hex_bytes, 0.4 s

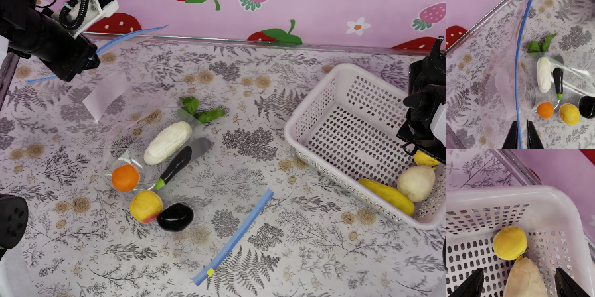R 447 728 405, 53 83 16, 63 -26 -73, 69. L -205 528 447, 31 87 39, 72 5 -69, 8. Camera 839, 2 88 48, 100 -2 0

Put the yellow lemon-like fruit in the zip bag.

7C77DB9797FC808821439800800800800800800FFF
